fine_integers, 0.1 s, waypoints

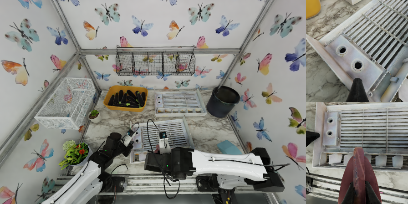R 113 -4 180, 47 14 -87, 16 -98 -7, 17. L 213 175 71, 56 -46 -69, -63 -77 0, 0. Camera -53 42 802, 63 0 -77, -1 -100 0
11256,-437,17992,-29299,-2123,-7553,1674,21317,17544,7097,25121,-8966,10729,0

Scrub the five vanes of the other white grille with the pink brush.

11489,-1299,17453,-29550,-2045,-8242,0,20903,17917,6509,25533,-8943,10322,0
